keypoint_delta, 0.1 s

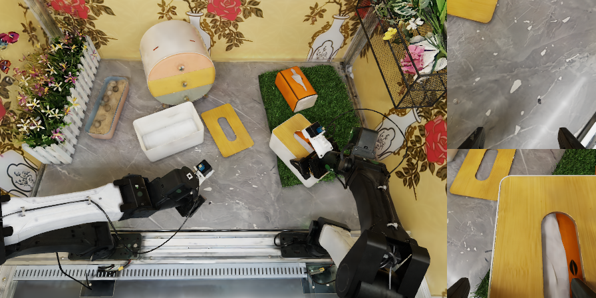R 263 729 360, -45 70 56, 79 2 61, 93. L -67 746 243, 43 83 36, 65 0 -76, 64. Camera 846, 2 89 46, 100 -2 0

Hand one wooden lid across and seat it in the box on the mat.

R494481497506502505500500498 L500500500503500497497500504
